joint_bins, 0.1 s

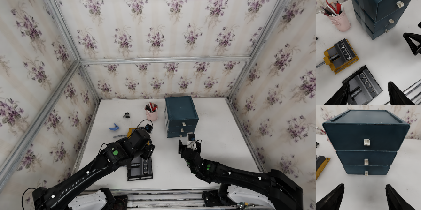R joints 54 65 24 8 48 25, 266 -138 152, 94 4 -34, 4 -100 0, 69. L joints -52 66 66 -51 -13 -15, 216 84 234, 56 -34 -76, -53 -85 -2, 59. Camera -114 34 904, 66 -2 -75, -5 -100 -2

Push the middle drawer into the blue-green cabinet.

128 128 128 128 128 128 203 128 128 128 128 127 128 173
